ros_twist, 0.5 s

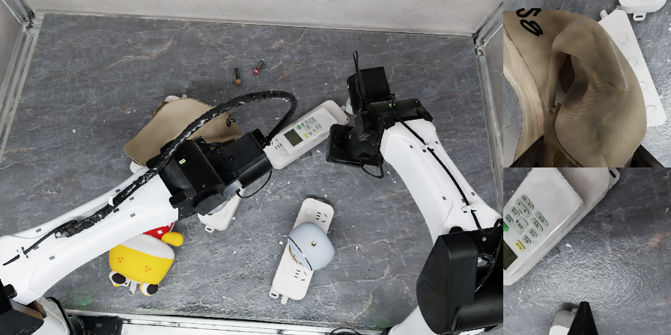R 375 -209 87, 16 11 -98, -6 -99 -12, 0. L 296 57 166, 47 18 -87, -63 -62 -47, 69. Camera 60 -44 841, 34 2 -94, 6 -100 0

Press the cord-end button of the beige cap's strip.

right_twist: {linear: {x: 0.008, y: -0.064, z: -0.002}, angular: {x: 0.01, y: -0.04, z: -0.13}}
right_gripper: {position: 0.000}
left_twist: {linear: {x: 0.029, y: -0.123, z: -0.046}, angular: {x: 0.04, y: -0.06, z: 0.31}}
left_gripper: {position: 0.065}
